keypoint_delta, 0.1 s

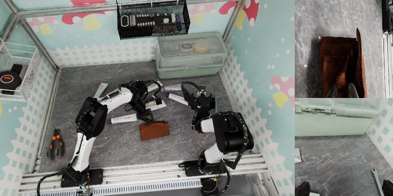R 293 853 527, 26 34 90, 96 -21 -20, 94. L 7 885 387, 59 69 -42, 10 -58 -81, 9. Camera 946, -2 86 52, 100 2 0

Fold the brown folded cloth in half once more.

R500500500 L498514507503484487506482477
